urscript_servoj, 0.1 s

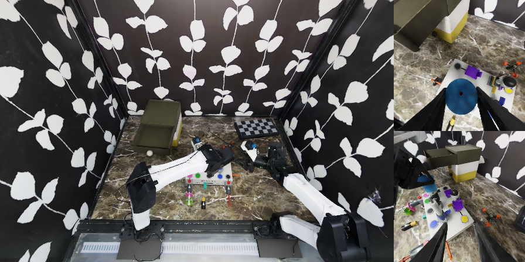R joints 9 64 35 -5 -44 -26, 291 -144 190, 49 77 -40, 84 -54 0, 50. L joints -60 104 92 -72 -40 -82, 273 50 189, 59 25 -77, 40 -91 1, 53. Camera -118 68 886, 63 -1 -77, 0 -100 1
servoj([0.1605, 1.1194, 0.6103, -0.0892, -0.7704, -0.4504]) # right
rq_move(118) # right
servoj([-1.0518, 1.8182, 1.6008, -1.2569, -0.7068, -1.4293]) # left
rq_move(109) # left

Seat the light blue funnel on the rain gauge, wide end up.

rq_move(115) # right
servoj([-1.0464, 1.7927, 1.5762, -1.2356, -0.6863, -1.4243]) # left
rq_move(137) # left
